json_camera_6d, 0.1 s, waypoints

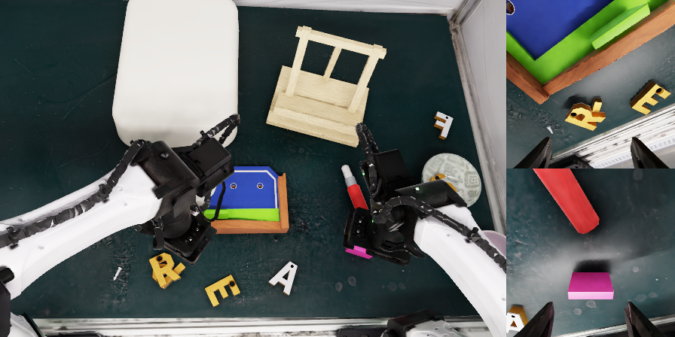R 206 140 825, -7 38 92, 95 30 -5, 67. L -129 122 766, -7 49 87, 86 48 -20, 75. Camera 860, 7 -38 -92
{"right": {"position": [0.206, 0.140, 0.825], "rotation": [0.293, -0.875, 0.385, 0.953, 0.298, -0.048], "gripper": 0.067}, "left": {"position": [-0.129, 0.122, 0.766], "rotation": [0.513, -0.731, 0.449, 0.855, 0.479, -0.197], "gripper": 0.075}}

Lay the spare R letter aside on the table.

{"right": {"position": [0.206, 0.140, 0.825], "rotation": [0.293, -0.877, 0.380, 0.953, 0.299, -0.044], "gripper": 0.067}, "left": {"position": [-0.153, 0.151, 0.770], "rotation": [0.785, -0.573, 0.236, 0.619, 0.736, -0.275], "gripper": 0.076}}
